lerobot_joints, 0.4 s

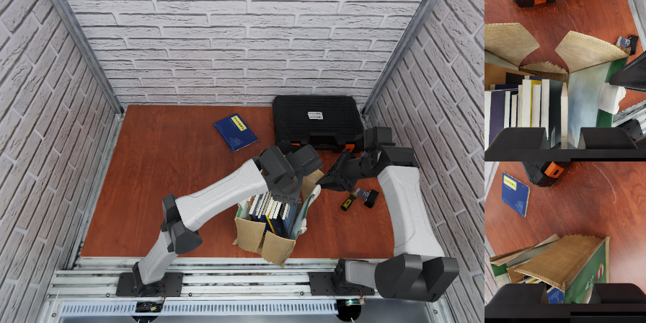R joints -5 76 77 -71 -29 35, 244 -221 232, 34 45 -83, -47 -68 -56, 11. L joints -65 124 138 -80 -7 -45, 188 -120 221, 28 -31 -91, -35 -91 21, 6. Camera -118 25 928, 54 -1 -84, -1 -100 1
{"right_j1.pos": -4.8, "right_j2.pos": 75.6, "right_j3.pos": 76.8, "right_j4.pos": -71.5, "right_j5.pos": -29.0, "right_j6.pos": 35.2, "right_grip.pos": 15, "left_j1.pos": -64.7, "left_j2.pos": 124.1, "left_j3.pos": 137.7, "left_j4.pos": -79.6, "left_j5.pos": -6.7, "left_j6.pos": -45.0, "left_grip.pos": 8}

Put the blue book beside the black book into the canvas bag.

{"right_j1.pos": -4.8, "right_j2.pos": 75.6, "right_j3.pos": 76.8, "right_j4.pos": -71.5, "right_j5.pos": -29.0, "right_j6.pos": 35.2, "right_grip.pos": 0, "left_j1.pos": -63.8, "left_j2.pos": 125.8, "left_j3.pos": 136.5, "left_j4.pos": -78.5, "left_j5.pos": -3.2, "left_j6.pos": -43.2, "left_grip.pos": 0}
